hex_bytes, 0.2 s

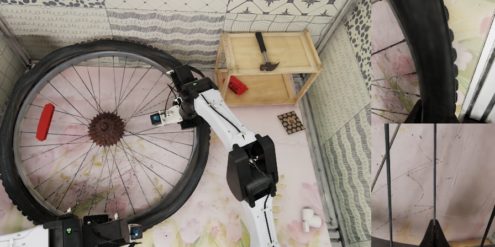R 21 788 438, -15 97 18, -27 -22 94, 3. L -192 812 90, 6 96 26, 9 26 -96, 29. Camera 881, 3 88 47, 100 -4 0

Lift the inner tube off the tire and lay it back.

800800800800800800FFF8017FF80D800800800C0A
